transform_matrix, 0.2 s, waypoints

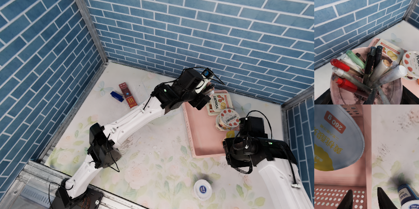R 347 -242 127, 14 2 -99, -90 -41 -13, 37. L 550 -68 207, 66 -47 -59, -58 -82 0, 90. Camera 153 -2 752, 45 15 -88, 32 -95 0
right matrix: 0.406 -0.904 0.135 0.347 -0.913 -0.407 0.022 -0.242 0.035 -0.132 -0.991 0.127; gripper: 0.037
left matrix: 0.486 -0.576 0.657 0.550 -0.337 -0.818 -0.467 -0.068 0.806 0.005 -0.592 0.207; gripper: 0.090

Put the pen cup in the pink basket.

right gripper: 0.036
left matrix: 0.489 -0.576 0.655 0.549 -0.343 -0.817 -0.463 -0.068 0.802 0.002 -0.597 0.206; gripper: 0.050
